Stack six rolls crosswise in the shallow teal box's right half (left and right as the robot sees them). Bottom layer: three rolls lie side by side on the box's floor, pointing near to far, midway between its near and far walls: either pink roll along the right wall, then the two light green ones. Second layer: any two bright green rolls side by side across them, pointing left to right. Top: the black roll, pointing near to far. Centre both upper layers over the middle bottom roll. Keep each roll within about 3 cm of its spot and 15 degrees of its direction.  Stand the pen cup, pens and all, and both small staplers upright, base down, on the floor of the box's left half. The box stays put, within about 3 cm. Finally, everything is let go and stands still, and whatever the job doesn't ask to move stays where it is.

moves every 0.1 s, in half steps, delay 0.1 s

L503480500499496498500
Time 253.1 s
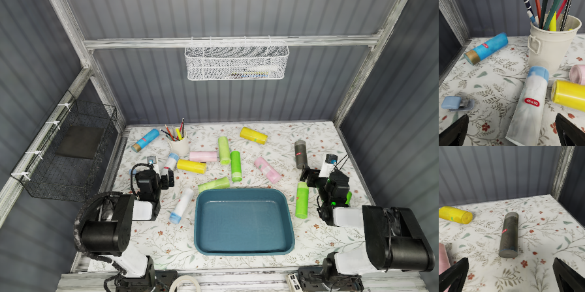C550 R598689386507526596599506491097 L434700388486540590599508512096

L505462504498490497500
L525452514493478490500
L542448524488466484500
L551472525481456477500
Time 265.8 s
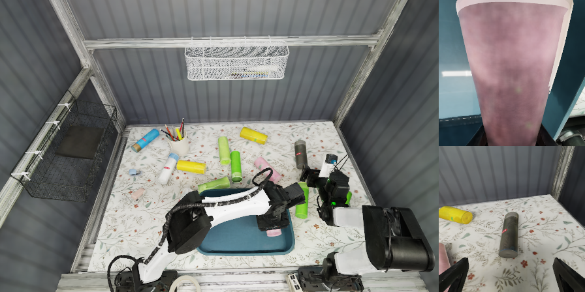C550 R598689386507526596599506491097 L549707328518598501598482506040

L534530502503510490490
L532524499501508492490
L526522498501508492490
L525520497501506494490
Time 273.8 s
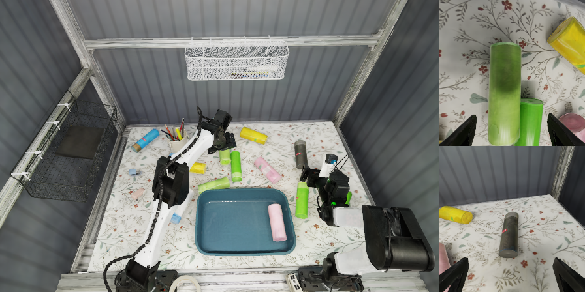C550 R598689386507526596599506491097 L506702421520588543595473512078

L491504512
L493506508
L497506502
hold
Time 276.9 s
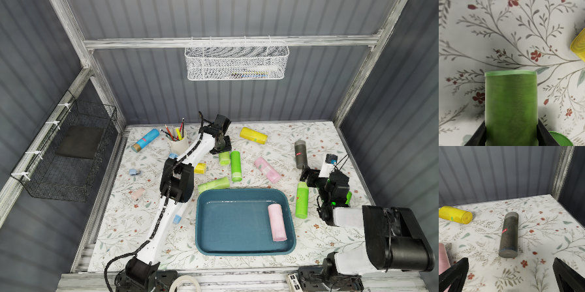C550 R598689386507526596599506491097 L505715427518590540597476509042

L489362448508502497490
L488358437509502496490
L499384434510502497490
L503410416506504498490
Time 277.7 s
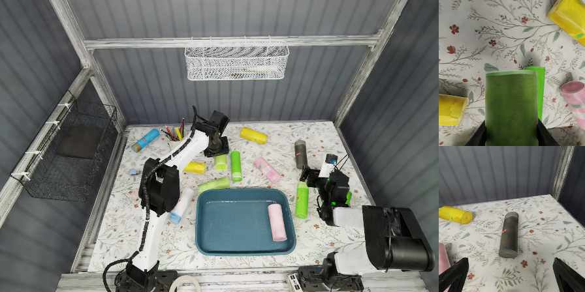C550 R598689386507526596599506491097 L503693406520590538597477505042

L516444421510496497490
L518442440512496496490
L522442442514496495490
L522446442514496495490
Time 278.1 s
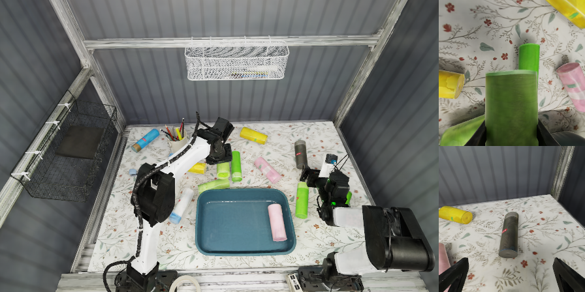C550 R598689386507526596599506491097 L506690394520591538597477504042

L521456425510496497490
L519456441510496497490
L522458442512494496490
L519462439512492496490
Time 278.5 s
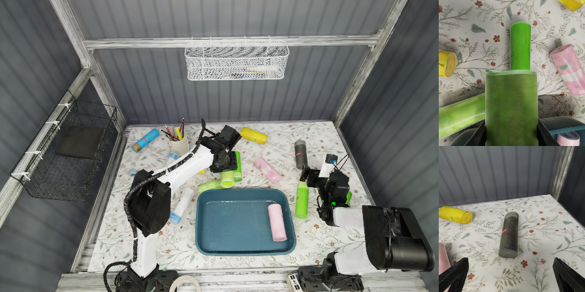C550 R598689386507526596599506491097 L510689383520591538598478502042

L520468423510494497490
L518464440511494494490
L521464445511494494490
L520468443511492494490
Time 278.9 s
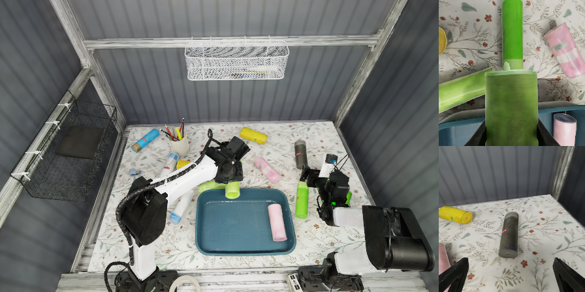C550 R598689386507526596599506491097 L515689371519591538598479501042

L523476431509492496490
L519476441509494496490
L523478443509494496490
L524482445511492494490
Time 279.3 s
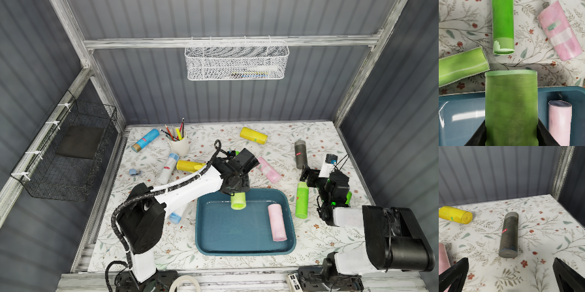C550 R598689386507526596599506491097 L520690361519591537598479499042

L527488435509492496490
L522484446508492494490
L526490454508492494490
L529500459511490494490
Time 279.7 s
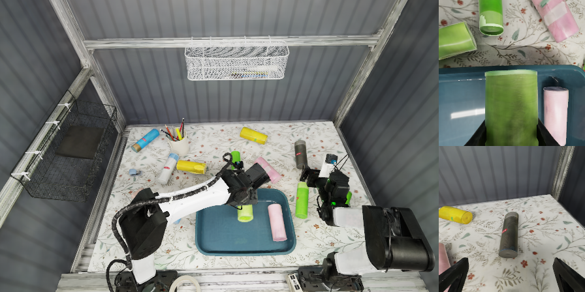C550 R598689386507526596599506491097 L526692350519591537598480498042

L536512454509490496490
L530512463508492497490
L529532471506492498490
L528548477506492501490
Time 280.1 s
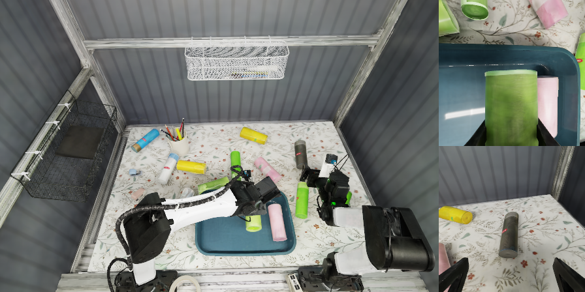C550 R598689386507526596599506491097 L533694343521590539597478498042

L534560475506492501490
L529568479506494501490
L522564489506494498490
L511552502506494498490
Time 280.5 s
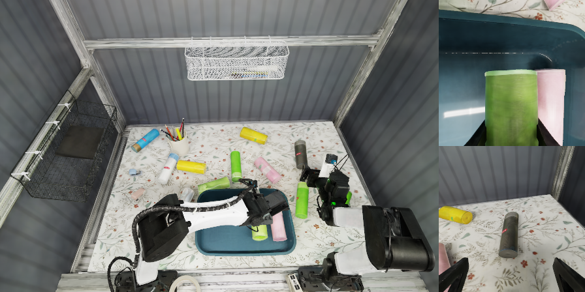C550 R598689386507526596599506491097 L538706339519591538598480498042

L506528508508494497490
L506522508508494497490
L502520506508494497490
L501524504507494500490
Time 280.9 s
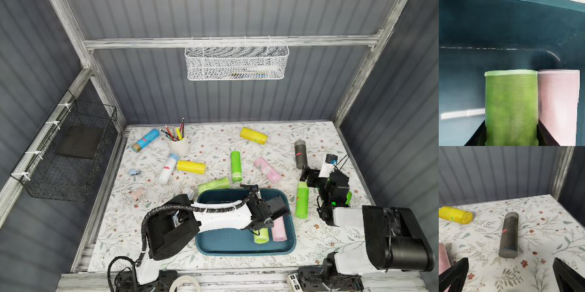C550 R598689386507526596599506491097 L540711340520590539598478499042

L496526501506496501490
L496518501506496501490
L500508500506496501490
L507502500506496501490
